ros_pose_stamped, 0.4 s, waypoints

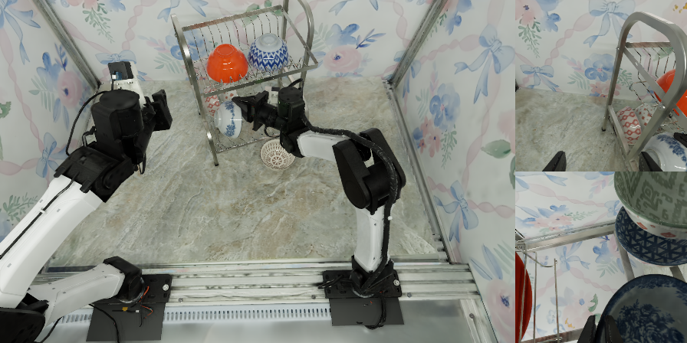R 479 26 196, 55 83 -10, -21 2 -98, 8. L 357 206 349, 96 1 -27, 5 -99 12, 53. Camera -105 -19 836, 48 -2 -88, -2 -100 1
right_pose: {position: {x: 0.4791, y: 0.0258, z: 0.1956}, orientation: {x: -0.686, y: 0.277, z: -0.131, w: 0.660}}
right_gripper: {position: 0.0081}
left_pose: {position: {x: 0.3575, y: 0.2056, z: 0.3485}, orientation: {x: 0.796, y: 0.054, z: 0.602, w: 0.032}}
left_gripper: {position: 0.0533}

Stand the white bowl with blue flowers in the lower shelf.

right_pose: {position: {x: 0.4918, y: 0.0385, z: 0.1727}, orientation: {x: -0.705, y: 0.284, z: -0.055, w: 0.647}}
right_gripper: {position: 0.0000}
left_pose: {position: {x: 0.3575, y: 0.2056, z: 0.3485}, orientation: {x: 0.795, y: 0.054, z: 0.603, w: 0.032}}
left_gripper: {position: 0.0537}
